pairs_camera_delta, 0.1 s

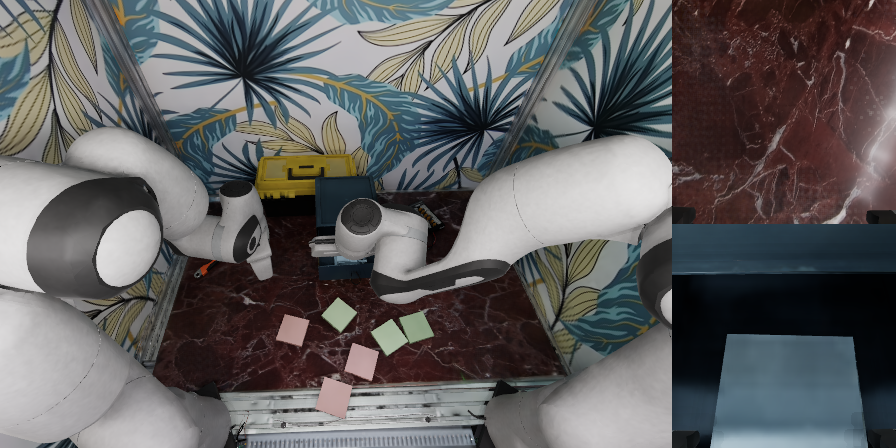R 39 74 794, -2 31 95, 100 -4 4, 76. L -221 98 877, -1 63 78, 39 72 -57, 78. Camera 872, 1 -63 -78

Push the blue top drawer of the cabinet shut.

R: position x=+2 y=-11 z=-21 rotation rx=+0.0 ry=+0.0 rz=+0.2 grip=+2 | L: position x=+0 y=+0 z=+0 rotation rx=+0.1 ry=+0.0 rz=+0.0 grip=+1
